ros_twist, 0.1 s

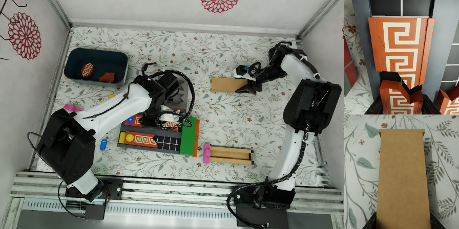R 459 -249 19, 0 64 -77, 100 0 0, 56. L 250 101 78, -6 -1 -100, -100 7 6, 46. Camera 25 37 800, 34 0 -94, 5 -100 2

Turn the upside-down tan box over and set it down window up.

right_twist: {linear: {x: 0.000, y: 0.000, z: 0.000}, angular: {x: 0.00, y: 0.03, z: 0.00}}
right_gripper: {position: 0.040}
left_twist: {linear: {x: 0.013, y: 0.030, z: 0.002}, angular: {x: 0.00, y: 0.04, z: 0.04}}
left_gripper: {position: 0.030}
